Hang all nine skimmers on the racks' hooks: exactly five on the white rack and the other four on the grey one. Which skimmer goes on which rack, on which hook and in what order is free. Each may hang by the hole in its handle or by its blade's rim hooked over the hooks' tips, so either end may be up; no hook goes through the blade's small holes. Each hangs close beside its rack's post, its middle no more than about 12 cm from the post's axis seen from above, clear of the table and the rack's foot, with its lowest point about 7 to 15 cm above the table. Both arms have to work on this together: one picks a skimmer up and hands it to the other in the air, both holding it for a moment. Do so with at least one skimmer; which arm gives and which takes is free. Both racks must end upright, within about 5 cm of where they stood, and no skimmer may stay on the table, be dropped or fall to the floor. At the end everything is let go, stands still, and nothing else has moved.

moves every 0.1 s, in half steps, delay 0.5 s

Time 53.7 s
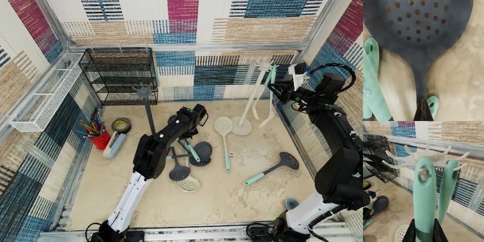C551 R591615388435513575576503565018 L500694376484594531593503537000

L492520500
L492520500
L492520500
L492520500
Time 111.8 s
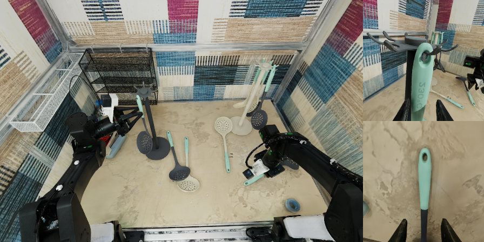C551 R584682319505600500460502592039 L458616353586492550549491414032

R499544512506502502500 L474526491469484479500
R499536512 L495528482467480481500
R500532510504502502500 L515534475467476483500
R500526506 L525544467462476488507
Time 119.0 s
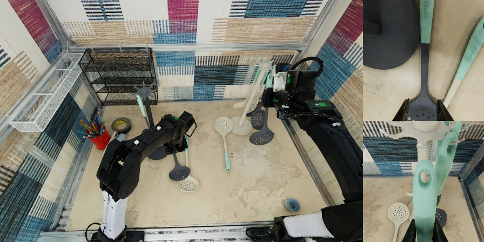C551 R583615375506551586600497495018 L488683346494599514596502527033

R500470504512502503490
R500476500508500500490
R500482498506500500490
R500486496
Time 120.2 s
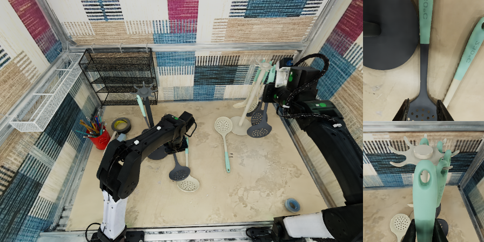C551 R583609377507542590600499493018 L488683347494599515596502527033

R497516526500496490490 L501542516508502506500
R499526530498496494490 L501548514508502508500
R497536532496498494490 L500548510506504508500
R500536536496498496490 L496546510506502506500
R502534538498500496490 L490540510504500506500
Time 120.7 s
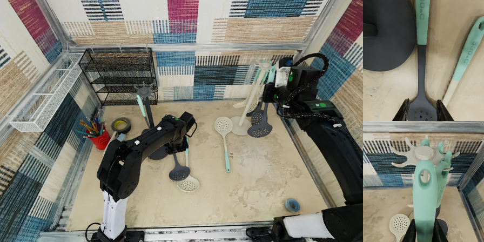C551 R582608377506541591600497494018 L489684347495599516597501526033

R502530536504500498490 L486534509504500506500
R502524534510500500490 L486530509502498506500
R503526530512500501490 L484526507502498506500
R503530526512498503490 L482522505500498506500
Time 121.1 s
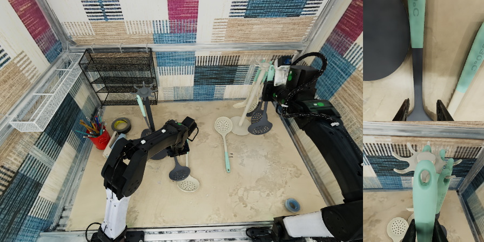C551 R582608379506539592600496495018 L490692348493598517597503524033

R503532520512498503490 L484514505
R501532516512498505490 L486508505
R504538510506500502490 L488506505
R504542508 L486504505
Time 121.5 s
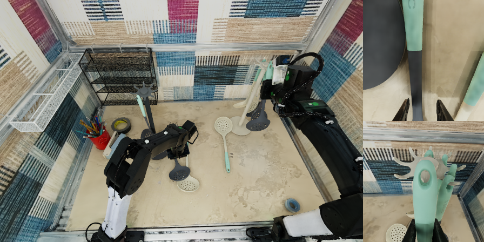C551 R582608383506534594600496495018 L490697347492598517597504523033

R504548506 L486504505
R504552504494500504490 L486504505
R504552502492498504490 L486504503
R504548502490498502490 L490504504
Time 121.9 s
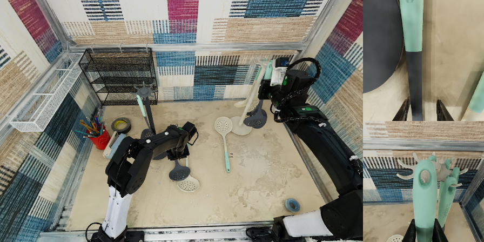C551 R582608385506525597600498494018 L490699347492598516597505523033

R504540502490498502490 L494502502
R506530502492500502490
R506528502494500502490
R506530502494500502490
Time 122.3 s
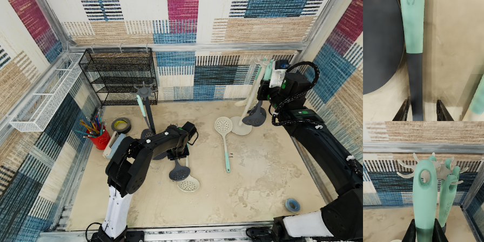C551 R582610386506522597600498494018 L489699348491598516597505523033

R504528502494500502490
R502524502494500500490 L498500502500500500468
R500510504 L498500502500500500468
R500508504 L500500500500500500487
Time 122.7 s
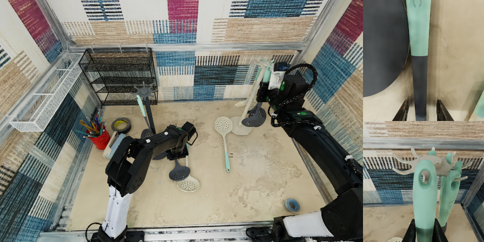C551 R582611385506523597600499494018 L488699348490598516597506523033

R500508504 L502500500500500500488
R500508502 L502500500500500500488
R500506502
R500506502
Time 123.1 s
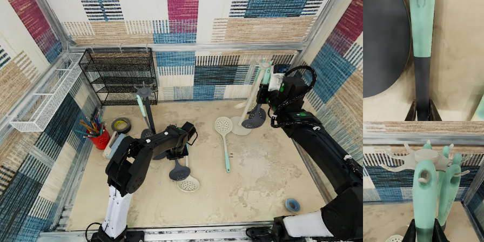C551 R582614385506525597600499494018 L488700348489598517597507524014

R500506502
R500504502
hold
hold
hold
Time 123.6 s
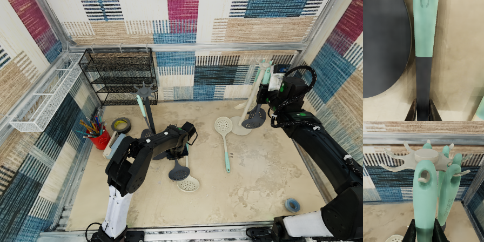C551 R582614385506525597600499494018 L488700348489598517597507524014

R500500500500500500515
R500500500500500500515
R499500482498500500514 L504484496498500496490
R500500466494500500500 L508470494498502494490
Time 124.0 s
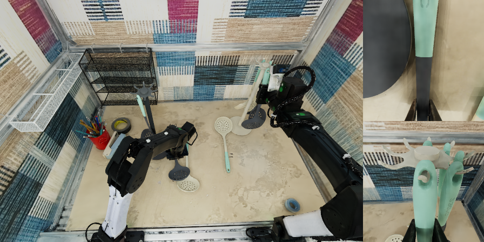C551 R582615386506525597600499494018 L488700348489598517597507524014

R481482437502492508500 L530440499505504474490
R462458412509482518500 L554408508514508455490
R428446407518466537500 L570376507525514433490
R402446416524452553500 L574354501536516418490
R383472437519440563506 L569350487540520412490
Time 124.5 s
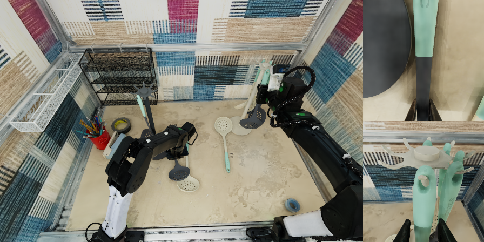C551 R582615386506526596600499494032 L488700348489598516597507523014

R376490452513434567506 L567352481542522410490
R376494454507430568513 L567350479544524408490
R374488446505428568510 L567342479548526406490
R377478436503424566516 L561334479550528404490
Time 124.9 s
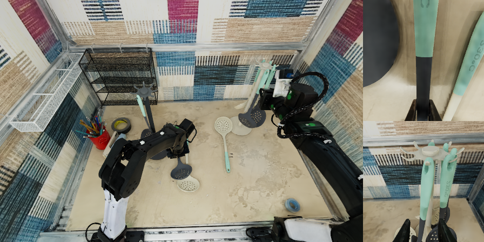C551 R579611374496522597600508502032 L492692347505598520597491521014

R379474429501422562511 L555328474552530402490
R383478425496420556512 L545322470554532402490
R387490423490418552506 L536318460558536404490
R389504419482416543500 L526320451562538413490
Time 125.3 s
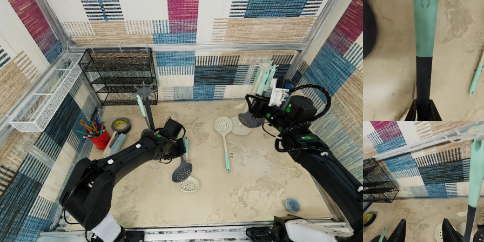C551 R563614368464513592588537529045 L496676342540585533588454512014

R392510415478416539500 L517322443566540421490
R394512413475416531500 L511334438567540433490
R398516413473420525500 L507348434565540443490
R399522433473434517500 L507376438556536456490
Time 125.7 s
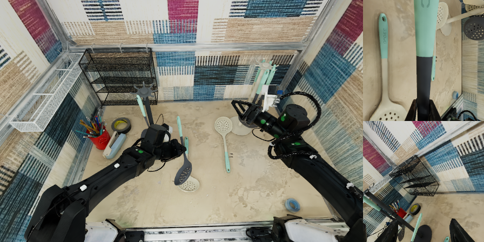C551 R547614360432499574558561554062 L500661337571557541565424495014

R398526451473450511500 L505400442548530466490
R401512466482464505500 L502420454537524476490
R407488474494474506500 L500432462531518481490
R441472485504486506500 L499438468527514485490
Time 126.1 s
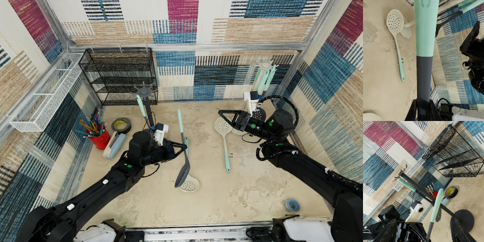C551 R531618351410491543521577560063 L501647332588524541536411472014

R470474495504496504500 L499444470525512487490
R492484502 L499450472523510489490
R496488506 L497450472521510489490
R496488506 L499456478518508491490
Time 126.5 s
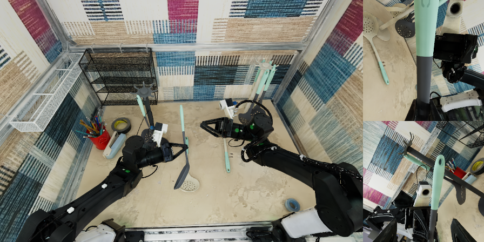C551 R515625344402492518502586551063 L501641328594508534523412459014

R496488506 L499468486514506493490
R498488504 L500486494508502496490
R500492504
hold
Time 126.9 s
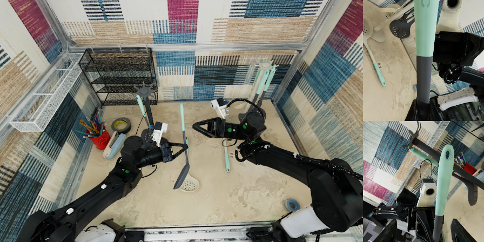C551 R509623341401490512498586552063 L501638327595505532520413455013

hold
hold
hold
hold
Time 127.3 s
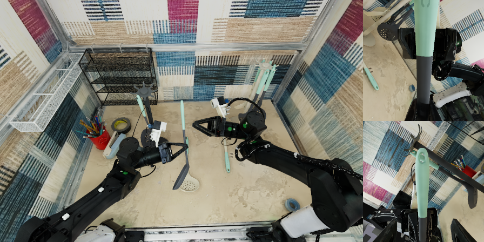C551 R509622342402489514498585552063 L501633324596499529515416448013

R500498498
R482494507500506500500
R465494516500510500500
R465494516500510500500
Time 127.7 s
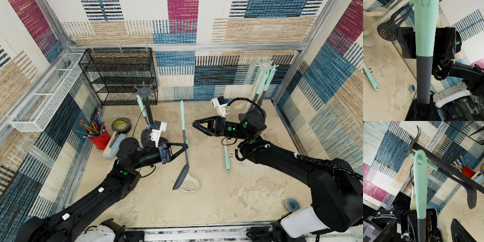C551 R509622343402490515499586552063 L501633324596499529515416448013

R465502512500508500500
R469514515498506498500
R467518511
R470514509500500496500
R474512507
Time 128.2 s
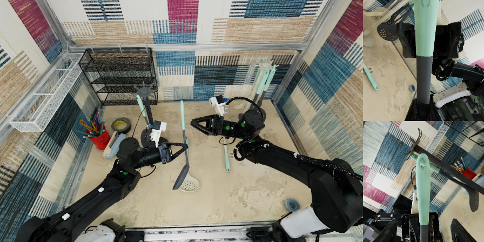C551 R506619343402489516499586552063 L501633324596499529515416448013

R482514507
R482516505
R480516505502498498500
R476514505
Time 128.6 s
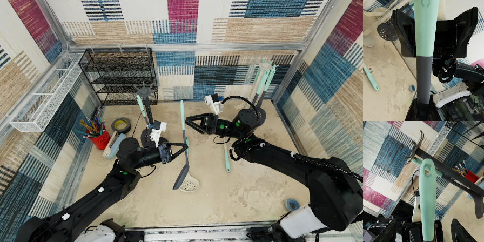C551 R502618344402488518499586551063 L501633324596499529515416448013

R478514503
R486514503
R492512504
R494514506
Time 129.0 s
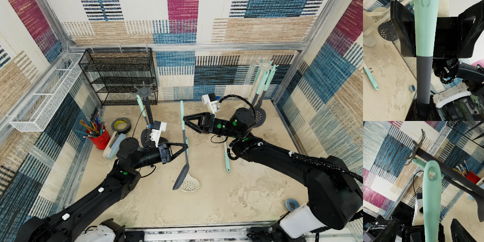C551 R499617344402488518499586552063 L501633324596499529515416448013

R494514504
R494514504
R494512504
R496506502502500498460
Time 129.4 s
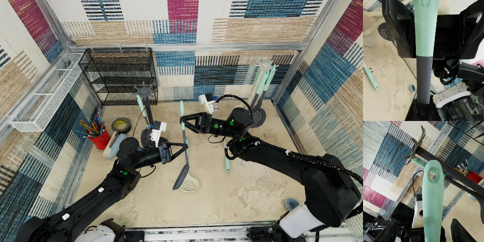C551 R497617344402488517498586552063 L501633324596499529515416448013

R498502500502500500460
R500496498502500500460
R500498498500500500476
R500496498500498500482
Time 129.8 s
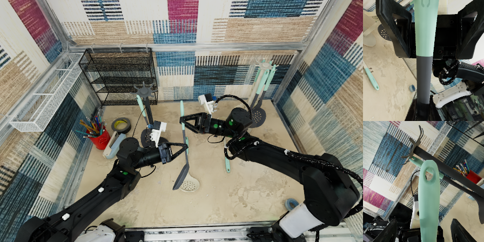C551 R497619344402489517499586552063 L501633324596499529515416448013

R502498498500498500482
R502496498500500500482
R500498498
hold
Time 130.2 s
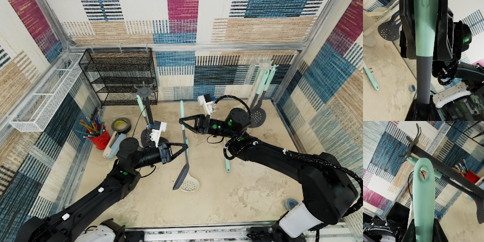C551 R496620344402489517500585552018 L501633324596499529515416448013

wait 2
L500500500500502500520
L500498498500502500520
R516498491502496502490 L491502488498506500517
R531496483504492502490 L477504477496512500500
R558514491498500498490 L451512470492510502500
R582532498494508492490 L433524467486508503500
R570524511505524480490 L406536496481478511500
R541512520517536471490 L389546527481452519500
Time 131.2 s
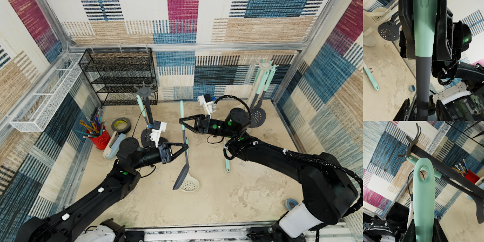C551 R496620344402490517500585552018 L501633324596499529515416448032

R499494516534538457490 L388544537485438527507
R471484515542538448490 L398548540487434533507
R459470512551534440490 L402542534486436537505
R466468510555534436490 L398528534490434542500
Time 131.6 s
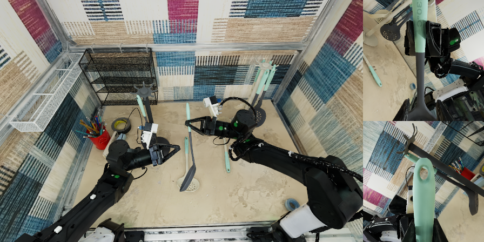C551 R504622344402492519503586552018 L492633323595499531516416448032

R476478509555532430490 L401512528494440542500
R484482507555530426490 L409506520496448540500
R486480505555526428490 L427502515496460534500
R484480505553522432490 L441492511499468528500
